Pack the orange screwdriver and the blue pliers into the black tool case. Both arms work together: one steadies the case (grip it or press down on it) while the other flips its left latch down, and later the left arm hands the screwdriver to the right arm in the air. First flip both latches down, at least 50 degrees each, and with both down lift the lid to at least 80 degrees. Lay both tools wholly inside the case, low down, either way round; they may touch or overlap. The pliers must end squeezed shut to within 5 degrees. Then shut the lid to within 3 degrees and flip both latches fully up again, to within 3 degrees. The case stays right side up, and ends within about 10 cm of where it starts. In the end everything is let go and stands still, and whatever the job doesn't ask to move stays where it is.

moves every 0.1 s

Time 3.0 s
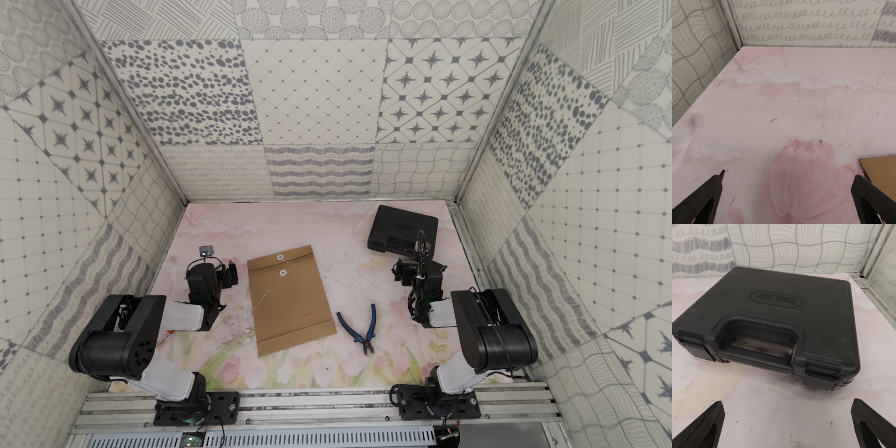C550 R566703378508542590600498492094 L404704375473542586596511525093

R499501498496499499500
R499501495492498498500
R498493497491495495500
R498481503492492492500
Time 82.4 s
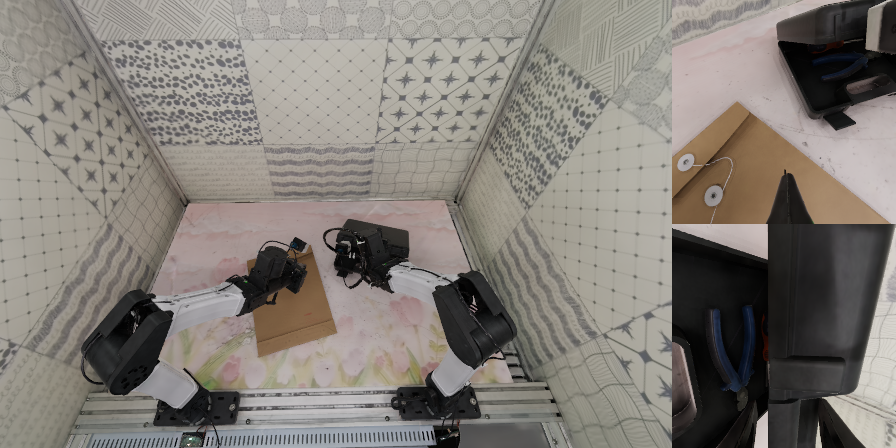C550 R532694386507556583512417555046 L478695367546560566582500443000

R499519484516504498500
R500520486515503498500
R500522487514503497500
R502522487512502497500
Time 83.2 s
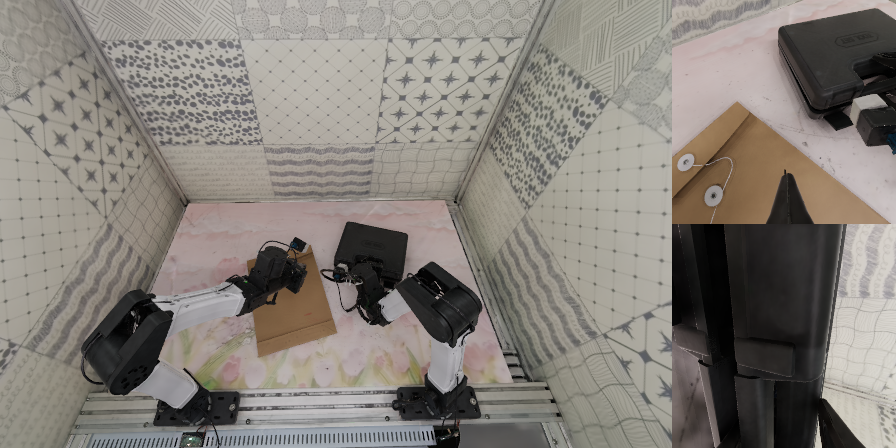C550 R531709380511540591509409540046 L478695367546560566582500443000

R507499477502504501500
R509508463497505500500
R512517452492506500500
R512512458491511508494 L504504502502498498500
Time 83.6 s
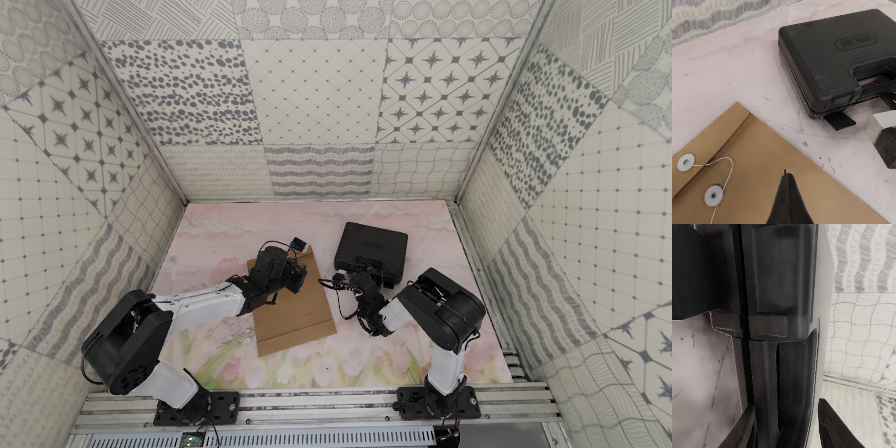C550 R530709373511539591511408538045 L478695367546560566582500443000

R514505467492516514495 L508508505504496495500
R522497477494523520490 L518512502507496494500
R527490482496528524493 L526511500509496493500
R525490483495529528489 L533508499511497491500
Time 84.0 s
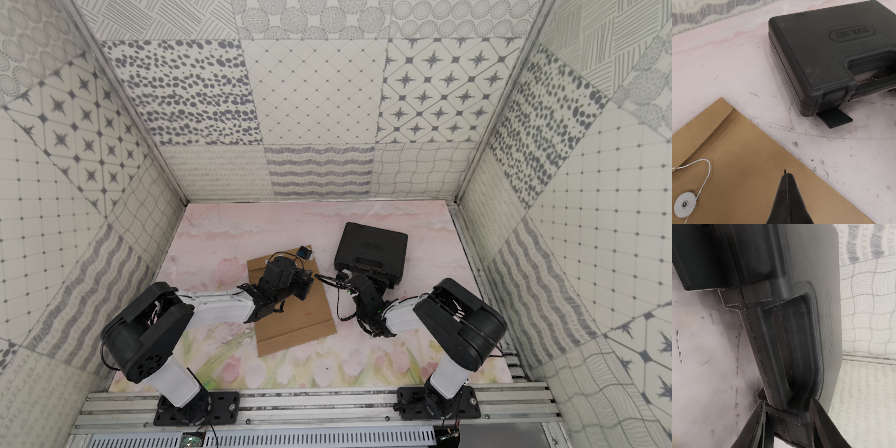C550 R533708366517549586536416541032 L484702365547557567582500443000

R523493481494529529492 L536505500512497490500
R523495478493530531488 L540501503513496488500
R522496477492530533492 L545497505514496487500
R519493482492531537488 L544504503512498488500
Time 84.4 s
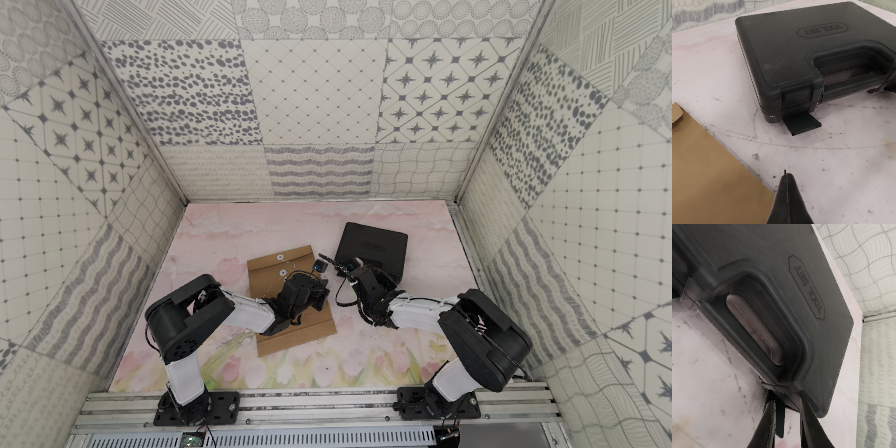C550 R537704364522559577569435530017 L497710362551549571581500442000

R517491487493533541491 L543508503510499490500
R519500498491535541493 L528513509507499493500
R522511506489537541500 L515515514504499496500
R524509517492534538500 L507508516502497498500
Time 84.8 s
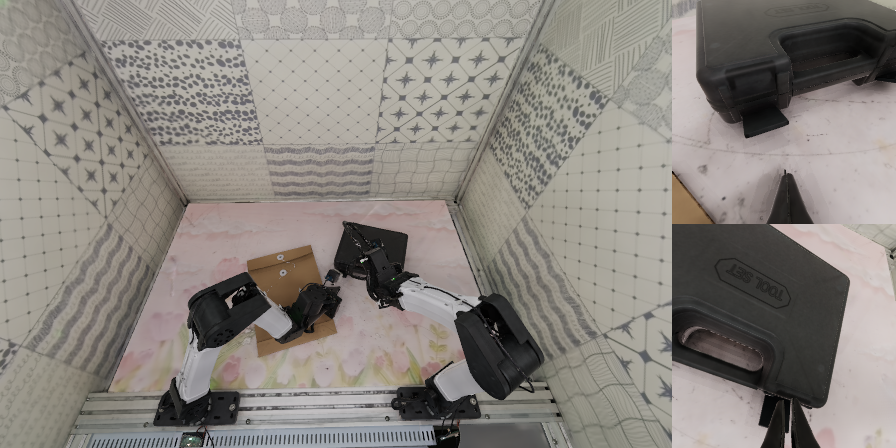C550 R544701368521572566595470503007 L505720361553546571580500440000

R522503524496531536500 L507501514501497500500
R516499518498523527494 L507494516501497499500
R510499512499516520494 L505495517
R504503502497509512500 L501500514
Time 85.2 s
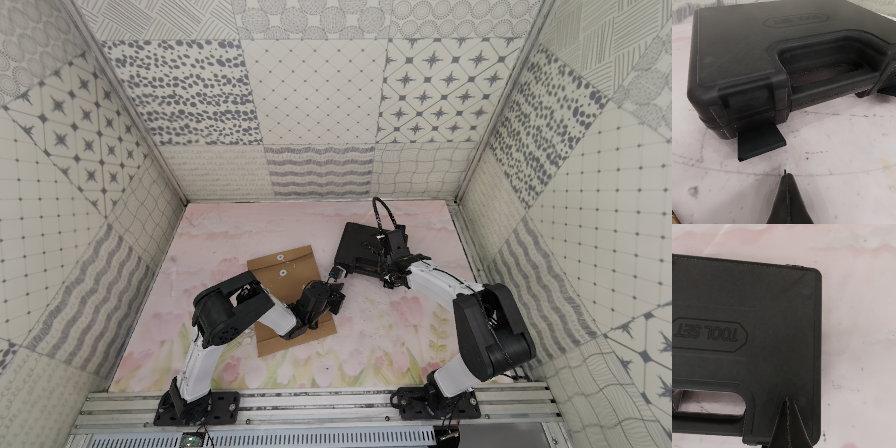C550 R550700376517577562598494480000 L507718364554544572580500440000

R501506495496505506500 L498503510
R500504494497503503500 L498503507
R501502494498502501500 L499501506
R502501495 L499501506
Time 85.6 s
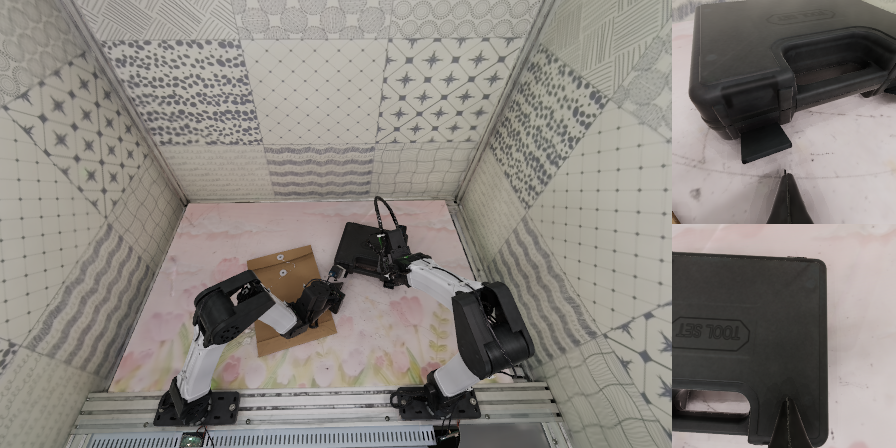C550 R549701376514579560598499478000 L507719365553545572581500441000

R503501495 L499500506
R502501496 L499500505
R502500497 L499500503
R501499498
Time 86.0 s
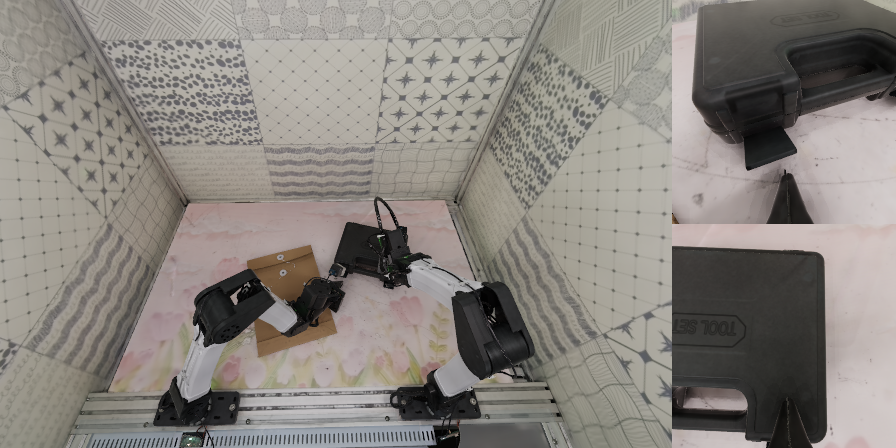C550 R549702375514580558597499477000 L507719366552545572581500441000

R502499499
R501498500
R501498500
R501498500
R501498500
R501498500
hold
R501498500
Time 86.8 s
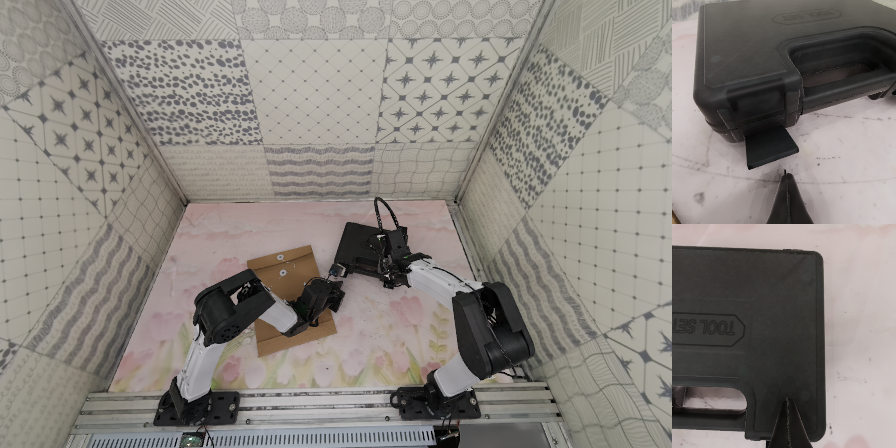C550 R549701375515580558597499477000 L507719366552546572581500442000

hold
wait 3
R497506500501499500500
R494511500502498501500
R495514500 L501501503
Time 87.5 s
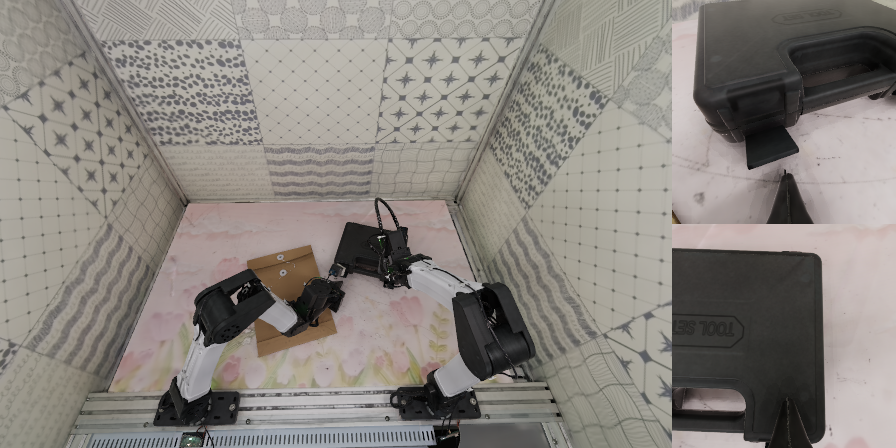C550 R550702374515579559597499477000 L507719366552546573581500442000

R495515500 L501502506500501501500
R496514502 L500505510499501502500
R498516503500499500500 L499508511497501503500
R499519500 L500503508495501504500
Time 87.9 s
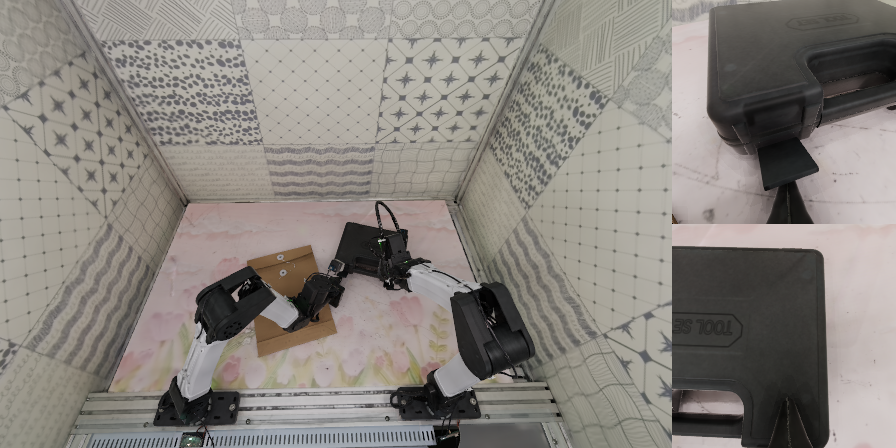C550 R550704375514578561597500477000 L506720371549546574583500444000

R499522498497499499500 L501497504494502505500
R499517498497499499500 L501495500491503507500
R499511500497499500500 L500492498488503509500
R499511499496499499500 L499490496486503510500
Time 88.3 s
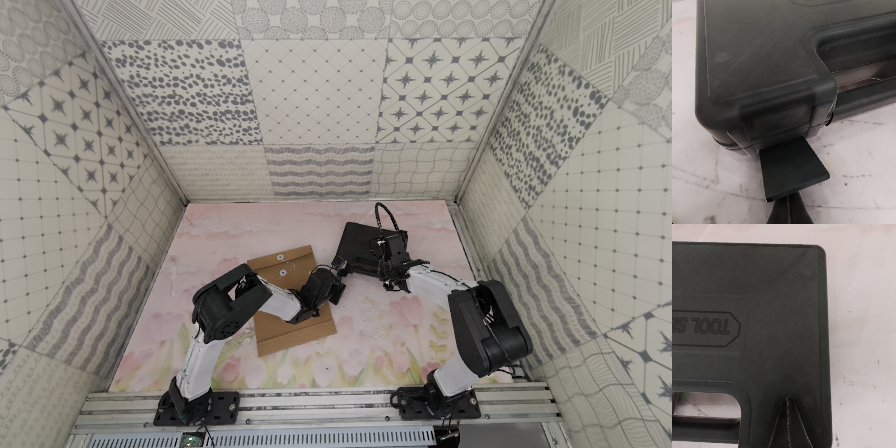C550 R550705375514578561597500477000 L506721372546557568582502443000

R499511499496499499500 L498489495484502511500
R498511499496499499500 L497487494483502511500
R499511499496499499500 L497486494482501511500
R499511499496499499500 L495492492481501512500
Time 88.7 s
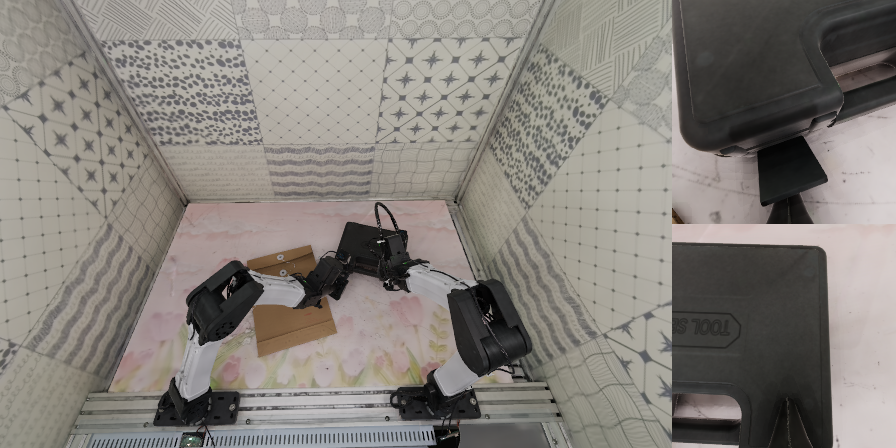C550 R549705376515578561597500477000 L506721372538572558582502443000

R499511497496499500500 L493499491479501513500
R499511496496499500500 L492500489478501514500
R499511494496499500500 L491502489478501515500
R499511494496499500500 L490506487477501516500
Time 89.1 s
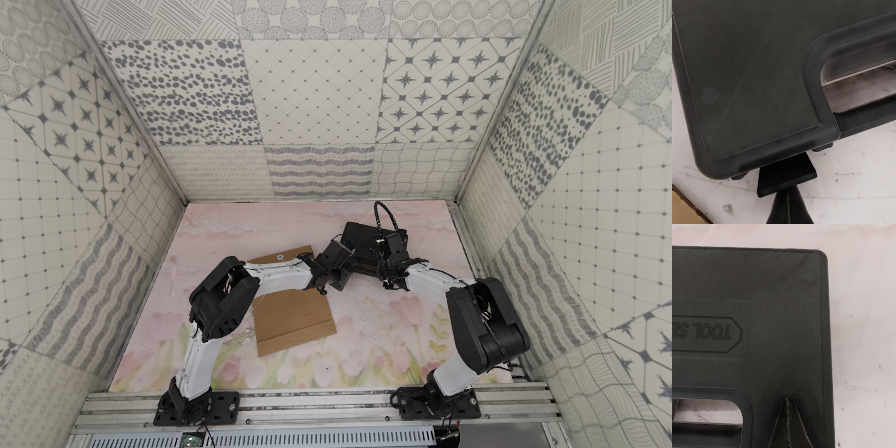C550 R549705376515577561597500476000 L507717373530584545582502442000

R499511494496499500500 L489507485477501516500
R500511493496499500500 L492505488478501514500
R500511493496499500500 L494502491480501513500
R500511492495499500500 L497500497484500510500
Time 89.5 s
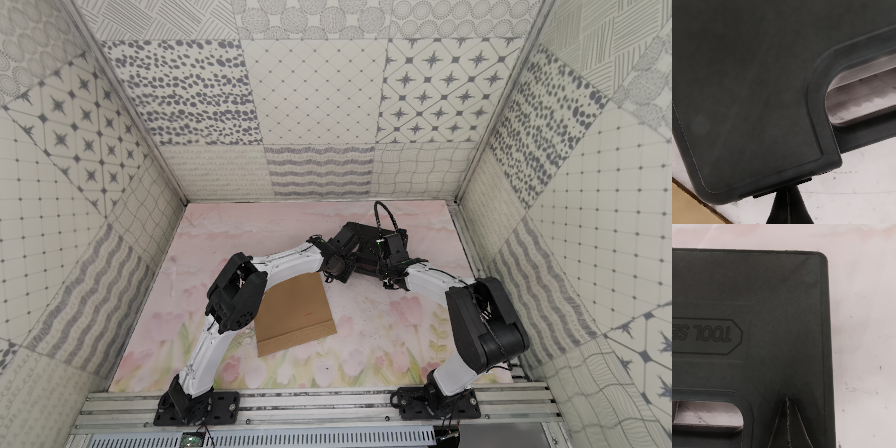C550 R549705377515577562597500476000 L507716374521592532582501442000

R500511492495499500500 L498499501488500507500
R500510492495499500500 L499500503491500504500
R500510491495499500500 L501499506495500502500
R500510491495499500500 L501499505497500501500
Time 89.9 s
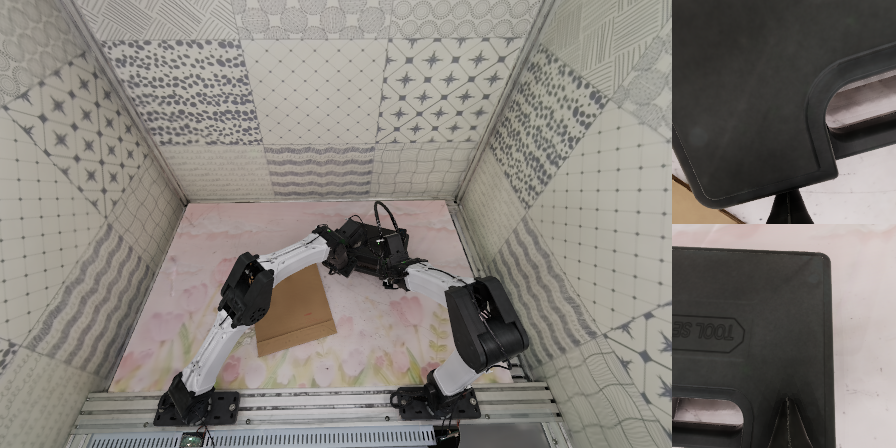C550 R549705377515577562597500476000 L508715376516596523582501443000

R500510491495499500500 L500500503
R500509491495499500500
R500509492496499500500
R503492493499501498500 L493491494500500501500
R506476494502503497500 L486481487501500503500
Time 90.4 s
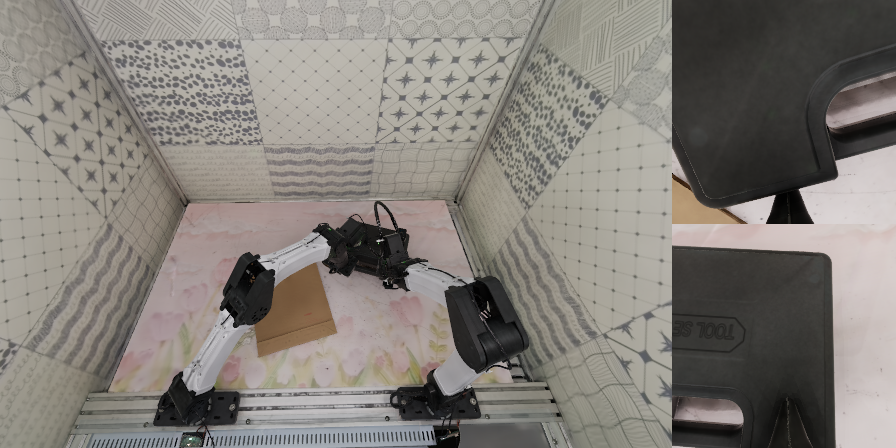C550 R549705377515577562597500476000 L508715376515596523582501443000

R504462489512506496500 L498455499508501496500
R500448485523508496500 L512426514517502489500
R491452474534507497500 L519426527524502482500
R485457469542507499500 L519440533527501480500
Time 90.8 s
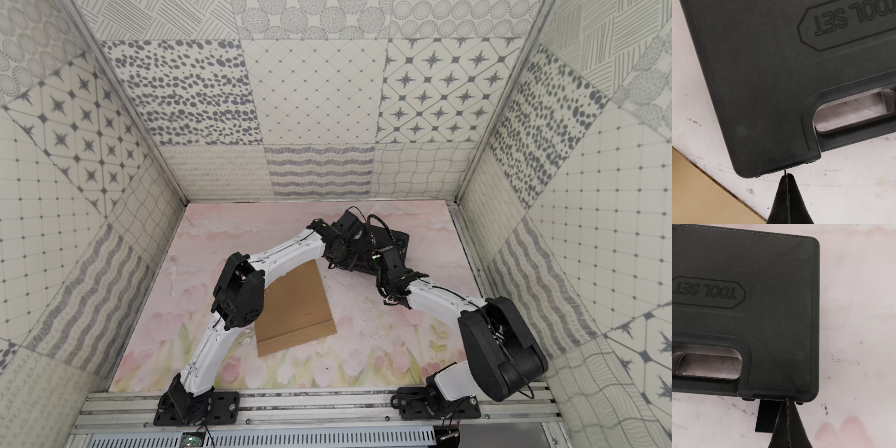C550 R548703364519572567597494478000 L510703380523591535582501443000

R483472472542505501500 L510473523521501484500
R483480481540505503500 L505499516514501488500
R487481497537506506500 L501506511510502492500
R489481506534507509500 L501499508509502494500
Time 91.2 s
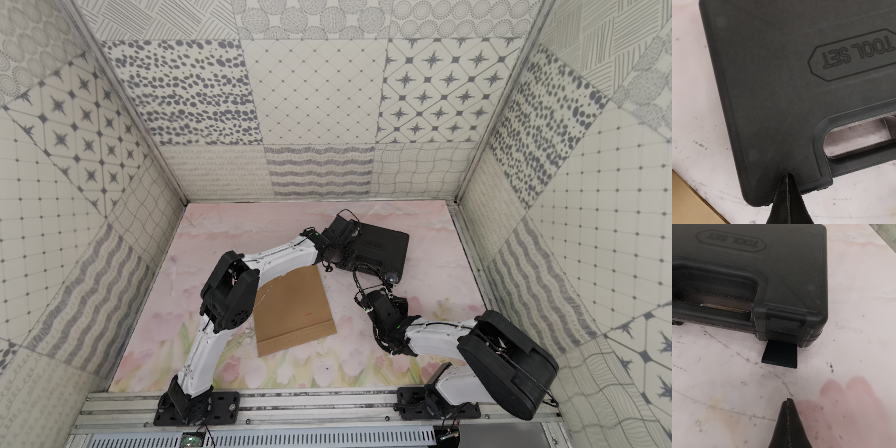C550 R544711351519558579598490484000 L510706384530585544583500444000

R491485512528507510500 L504486506508502494500
R491489513524506510500 L503485502505503496500
R492491517519505510500 L501485499503503498500
R493494518515504510500 L500485497503503499500
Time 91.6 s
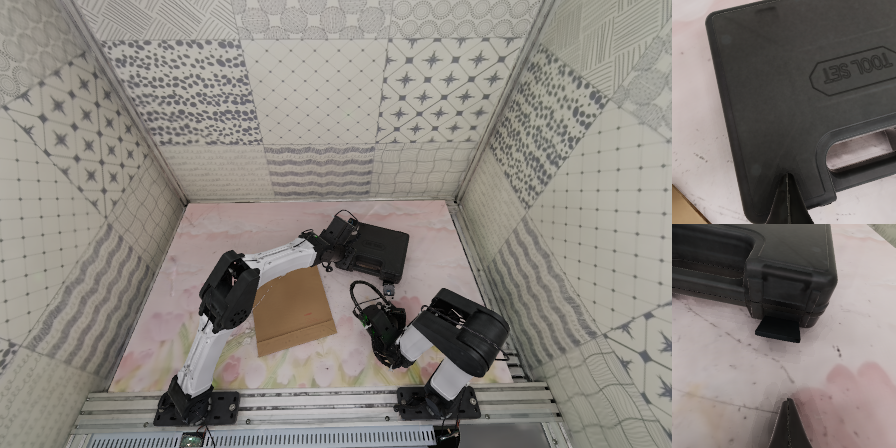C550 R544720349521551583598488483000 L511706386533581548583499444000

R492488523514504511500 L501486496502502499500
R492488523511503510500 L501486496502502499500
R495489522508502508500 L501487496502502499500
R497489521506502506500 L500489497
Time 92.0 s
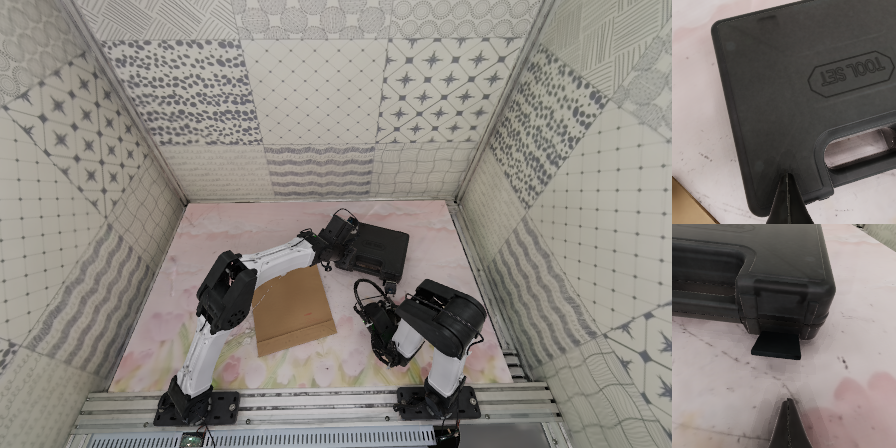C550 R545721353523547585597494477000 L510703386534580549582500443000

R495489516505500505500 L500494498
R494490512505499504500
R493490509505499504500 L501503499
R493490509504499504500 L500504499
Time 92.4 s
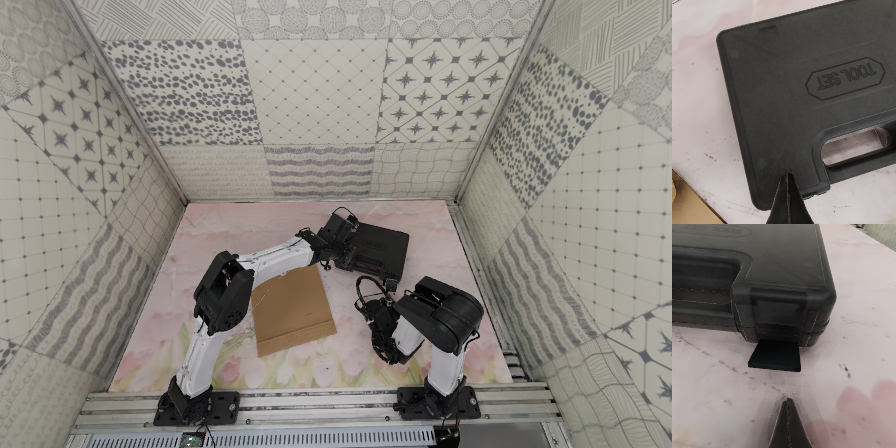C550 R545721354523547586597495477000 L510701386534580550582500443000

R493490508504500504500 L500503500
R493490508504500504500 L500503500
R494490507504500504500 L500503500
R494490507504500503500 L500503500
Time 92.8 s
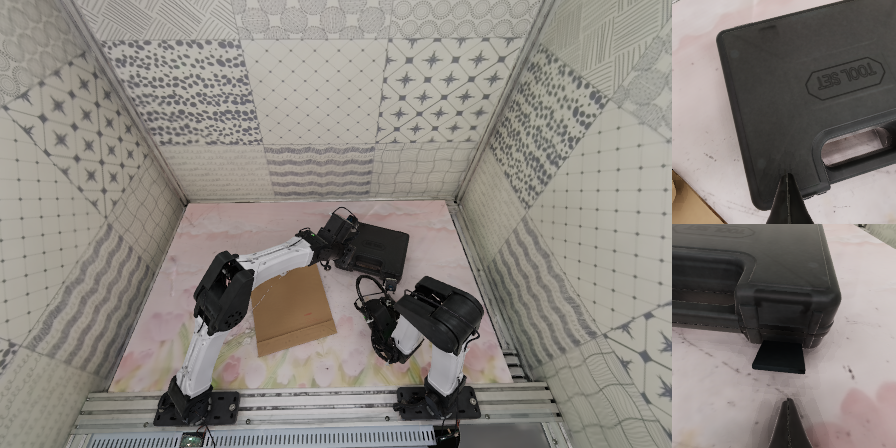C550 R544721355522547586597496478000 L510701386534580550582500443000

R496490506504500503500 L500503500
R497491505504500502500 L500503500
R499491504504501502500 L500503499
R500492504504502501500 L500503500
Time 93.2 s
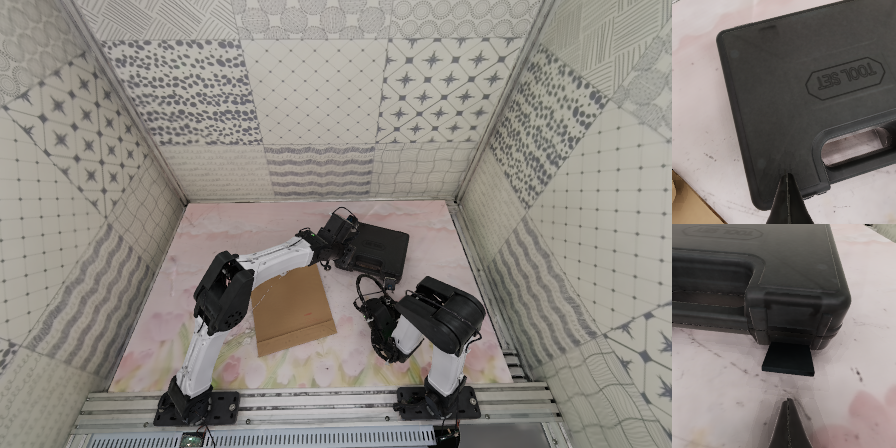C550 R543720355520547586598497479000 L510701386534580550582500443000

R501493503504502501500 L500503500
R501494503503502501500 L500503500
R502495502 L500503500
R502497501 L500503500
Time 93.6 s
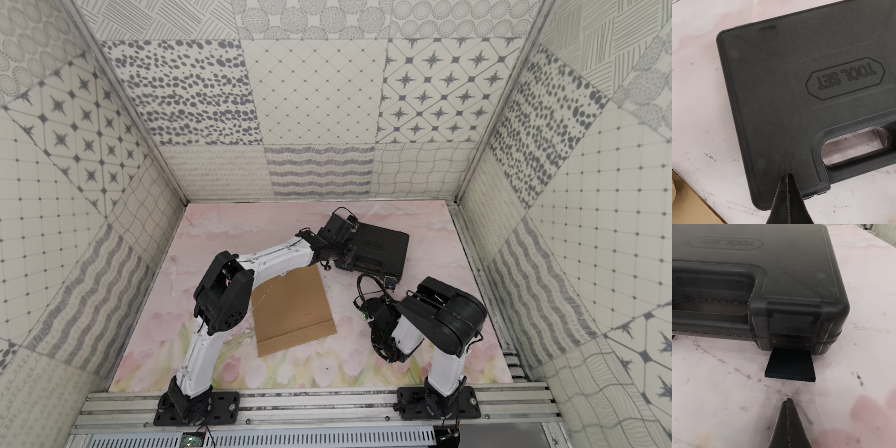C550 R543719356519546587598499479000 L510701386534580550582500443000

R502498501 L500503500
L500503500
L500502500
L500502500
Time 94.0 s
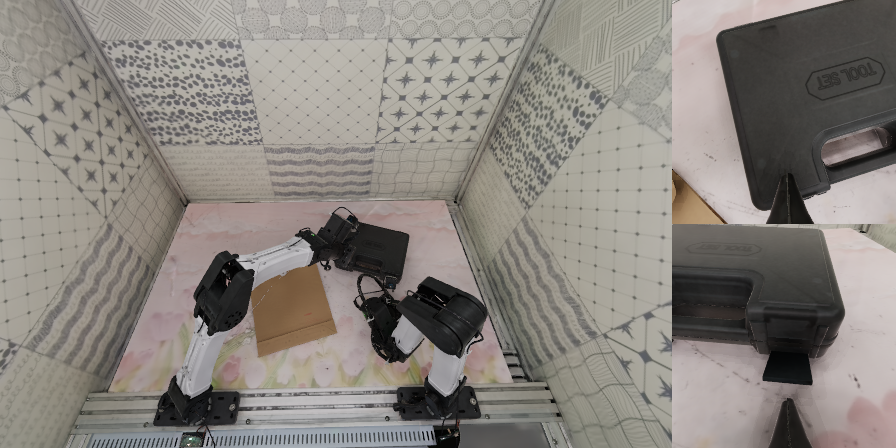C550 R543718356520545587598499478000 L510701386534580550582500443000

L500503500
L506506502499503499500
L512510504499507498500
R501503502499501499500 L513511507499507498500
R502506504497501498500 L513507509501506497500
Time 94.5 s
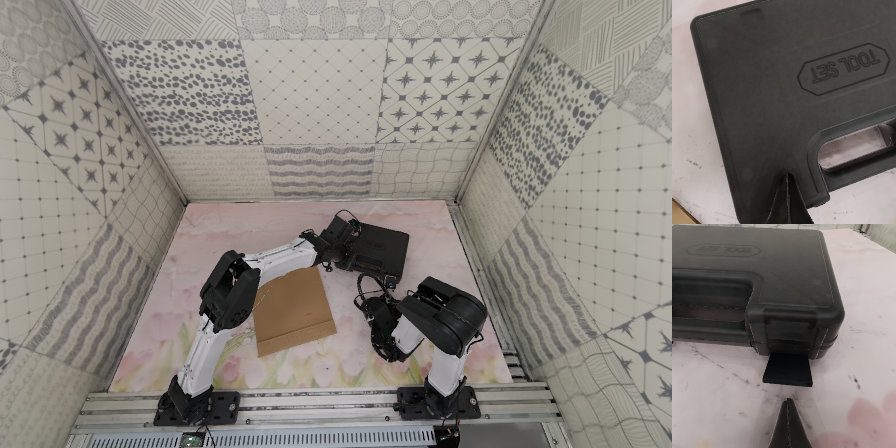C550 R543718357521544587597499477000 L513706386536581546580499439000

R504509507496502497500 L506508506501504498500
R505515506493502496500 L499516501499503500500
R505515504491501496500 L495519500499501502500
R504510502490500497500 L493521500500499504500
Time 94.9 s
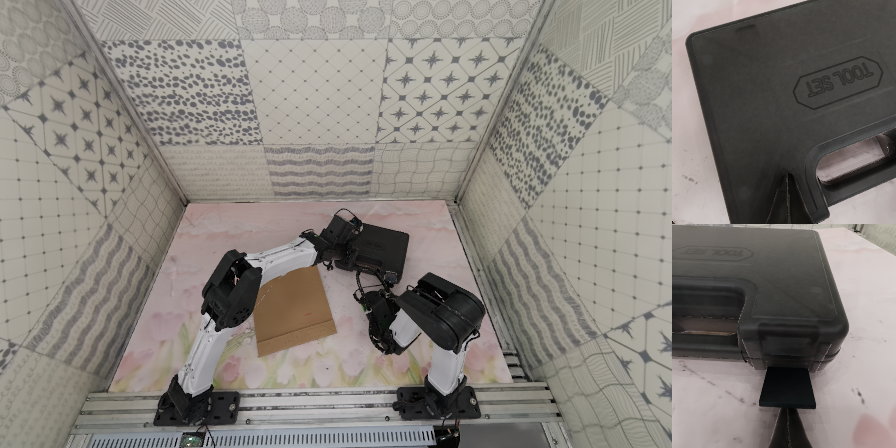C550 R544719360525546585596497474000 L514706388540579547578498438000

R503507500489499500500 L491525498498499505500
R502504498487499502500 L490528496497500505500
R500503496485499504500 L491520496498500504500
R499505494482499504500 L491512496498500504500
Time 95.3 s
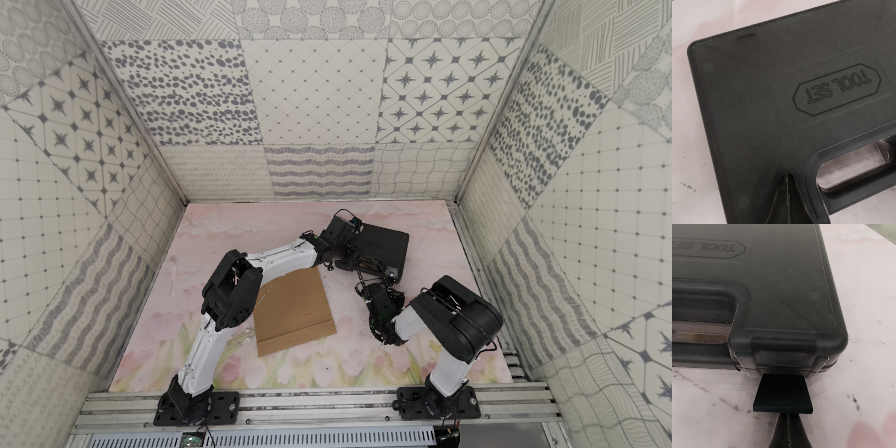C550 R545718362525554581596496473000 L515706389541577549578498438000

R499508491479498505500 L490513494497499505500
R499510489476498505500 L489513494497499505500
R499510487474498506500 L489513494497499505500
R498509485473498507500 L489513494497499505500
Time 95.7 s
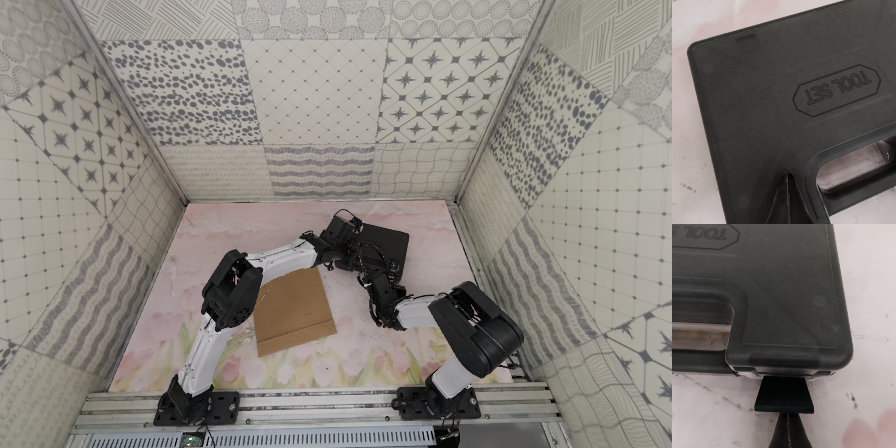C550 R546717362522568570596496474000 L515706389541577549578498438000

R498511483470498507500 L489513494497499505500
R499512481468499507500 L489513494497499505500
R499509483467499508500 L489513494497499505500
R498507484467499508500 L490512495497499505500
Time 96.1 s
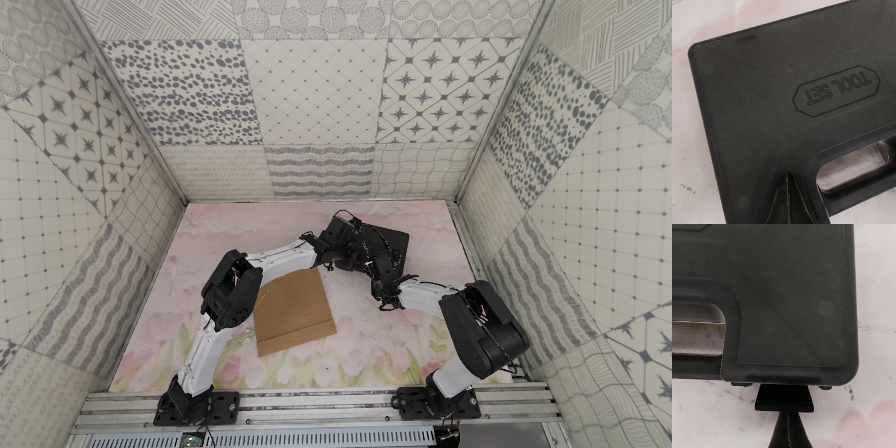C550 R546715363517584552596497474000 L515706389542576550578498438000

R498506489470499508500 L490512495497499505500
R498505492473498507500 L490512495496500505500
R499504495478498506500 L491511495496500505500
R499504498482498504500 L491511495496499505500
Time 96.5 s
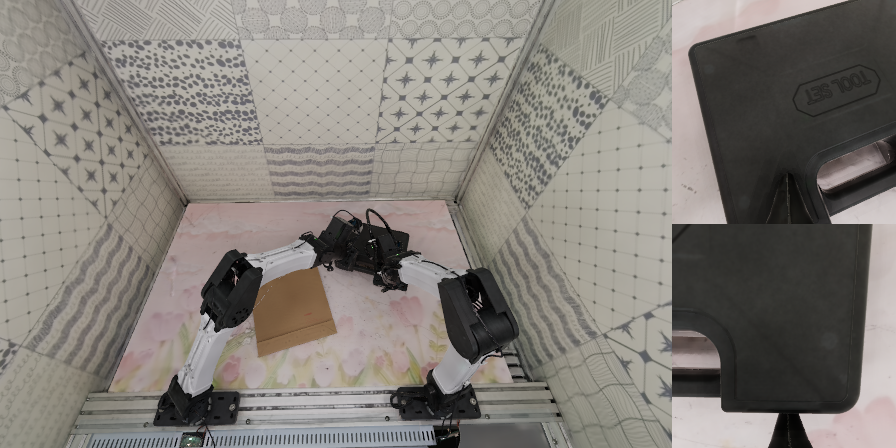C550 R546714365512593535596498472000 L515706389542576550578498437000

R500503500488498503500 L491511495496499505500
R500502505492498502500 L492511495496499504500
R499502506496499502500 L493511495496500504500
R498501508499499502500 L494510495496500503500
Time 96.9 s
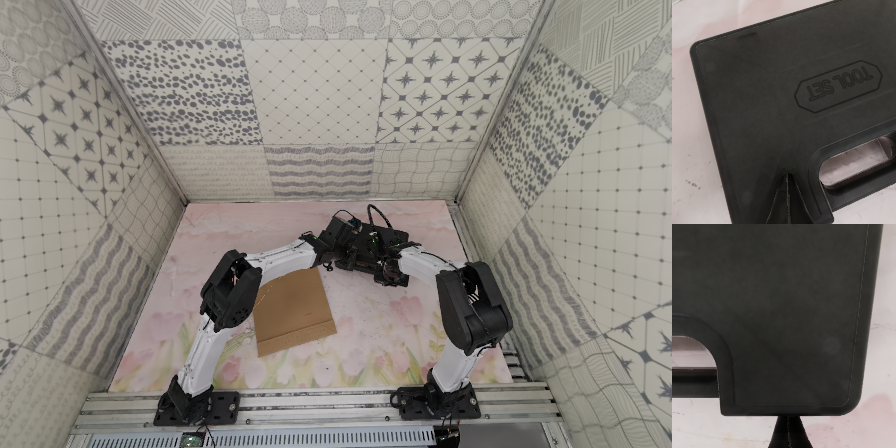C550 R546713365510596526596498473000 L514706389540577550579500438000

R498502507 L495510496497500503500
R498502507 L496510496497500502500
R496499495499499501500 L497497490495500503500
R493497483 L498483484493500503500
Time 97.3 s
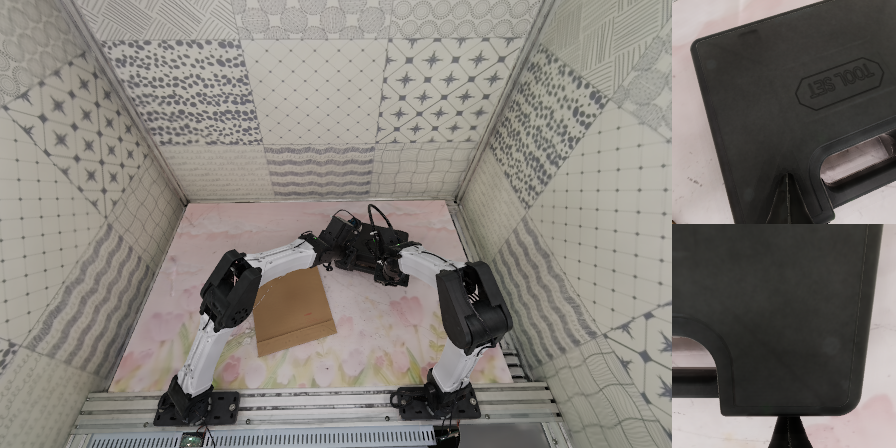C550 R546713365509596526596498473000 L514706389539577550579500438000

R491492477500499502514 L500472482492500501514
R491488472501498502513 L505461483494500497510
R494488479503498503527 L505467481494499494524
R498491485503499504517 L506474479494498493516
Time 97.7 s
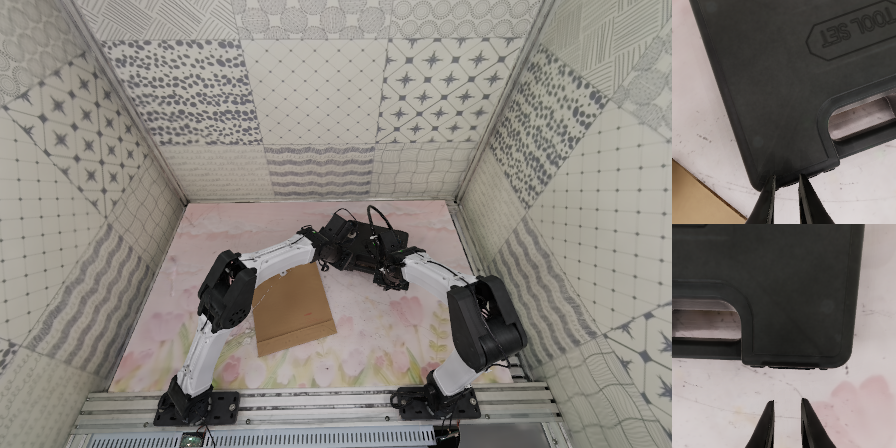C550 R544708361506595532597502474025 L506707381527589537580501440022

R501495487503499504527 L508475481495497490527
R500497488502499504518 L515470486497497487518
R498496488502498505528 L523462492500496483528
R498496489502498505518 L529452497503496480519
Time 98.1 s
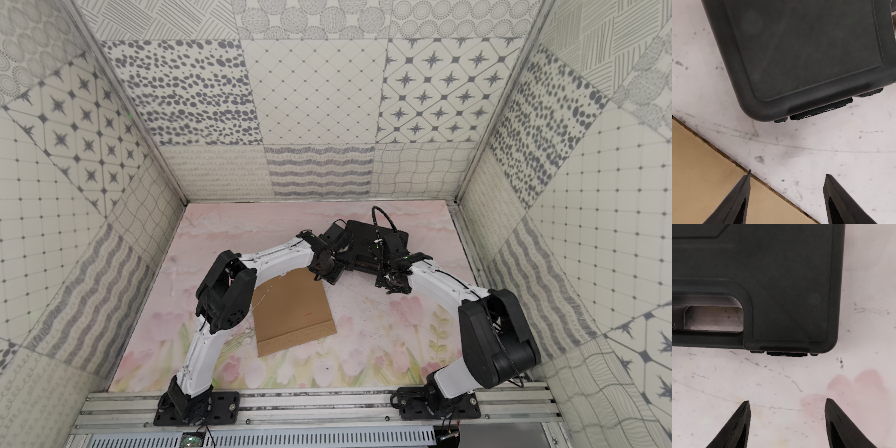C550 R545705359504593538597506475060 L497714370515596522583500444058

R497496490502498505527 L531452505506496478528
R497496492502497505518 L531454511508496478518
R497497492501497505521 L533456514509496478522
R498499491501497504512 L534456514510497478513
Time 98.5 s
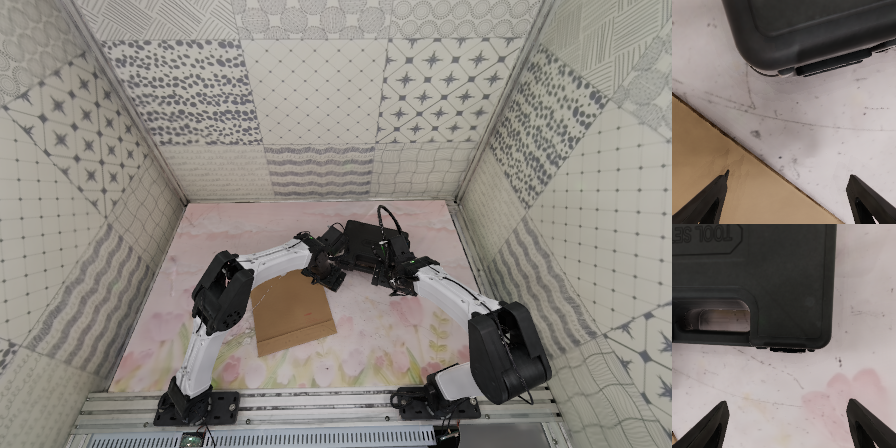C550 R545702359501590543596511475090 L494716365514598516585497448089

R497502490499497503506 L537453516511498478507
R496504491498497502500 L539450520513499478500
R496505492497497502500 L541449524514499477500
R496506492497497502500 L542449525515500477500
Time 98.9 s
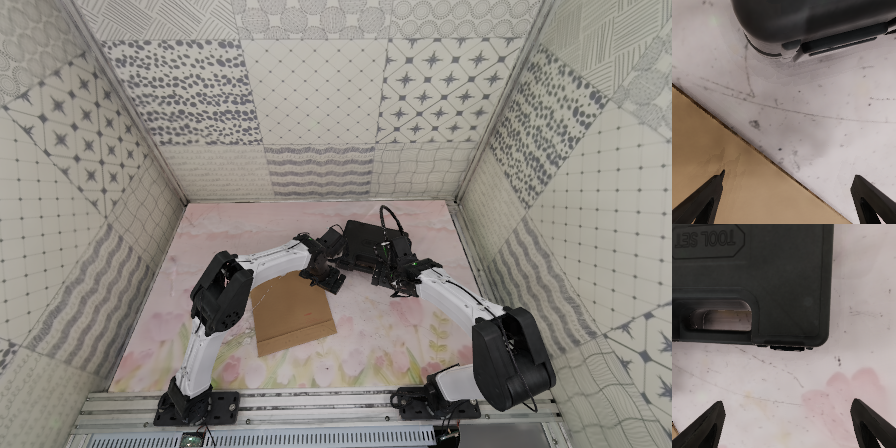C550 R545701358500590544596512475093 L494716364513598514586496449093

R496506492497497502500 L542449525515500477500
R496506492497497502500 L542450525515500477500
R497505494497498501500 L539453526515500479500
R498503496 L534463525514500482500
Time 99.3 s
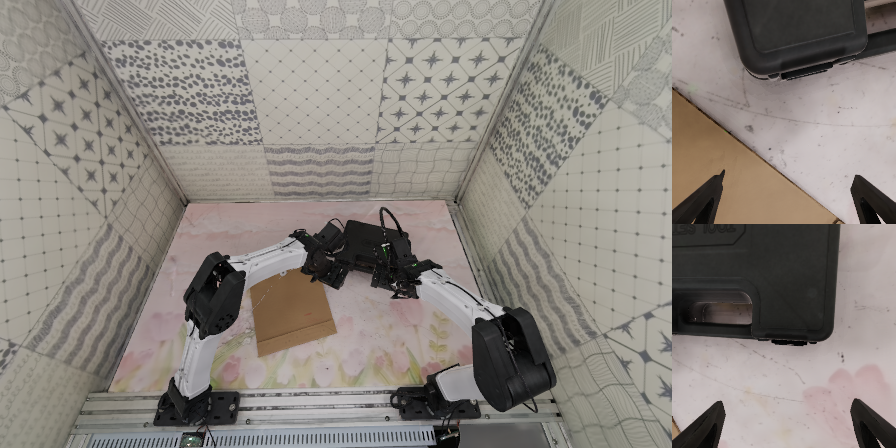C550 R544702357498591542596513477093 L498708366522596519586490450093

R499502497 L528476521511500487500
R500502498 L521488515508500491500
R501501498 L515494511506500494500
R501501498 L511497509505500496500
